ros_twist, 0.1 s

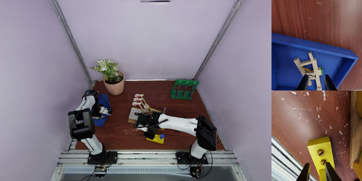R 135 -25 71, -2 2 -100, 88 -47 -2, 24. L 298 373 69, -1 0 -100, -99 10 1, 24. Camera -123 67 884, 64 1 -77, 0 -100 -1

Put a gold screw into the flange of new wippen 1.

right_twist: {linear: {x: 0.004, y: -0.003, z: -0.008}, angular: {x: 0.00, y: 0.00, z: 0.00}}
right_gripper: {position: 0.025}
left_twist: {linear: {x: 0.000, y: 0.000, z: 0.000}, angular: {x: 0.00, y: 0.00, z: 0.00}}
left_gripper: {position: 0.024}
